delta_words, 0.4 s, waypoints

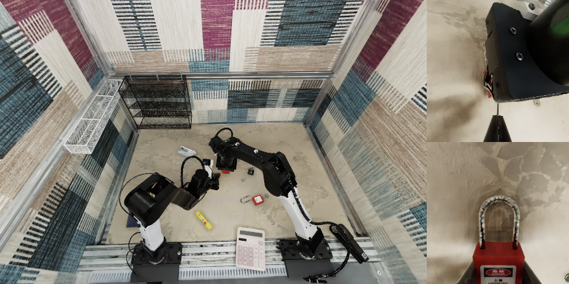R 57 853 506, 4 99 14, 99 -1 -15, 39. L 11 822 450, 56 46 69, 82 -44 -37, 1. Camera 884, -1 77 63, 100 2 0

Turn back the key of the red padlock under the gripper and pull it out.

R left 5 down 16 away 4 tipaway 2 ccw 2 close 14 L left 6 down 24 away 4 tipaway 2 tipleft 4 close 1
